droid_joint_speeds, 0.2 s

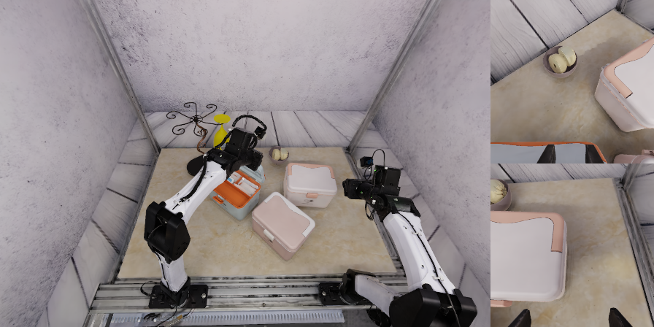R joints -10 62 57 -35 -5 -4, 329 -352 245, 76 -5 -65, -7 -100 0, 62. L joints -32 104 100 -34 6 4, 439 12 291, 62 -51 -60, -64 -77 -1, 22. Camera -121 75 900, 65 -2 -76, -2 -100 1

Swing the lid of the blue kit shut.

[0.00, 0.00, 0.00, 0.00, 0.00, 0.00, 0.32, 0.09, -0.30, -0.38, -0.10, 0.05, 0.12, 0.77]
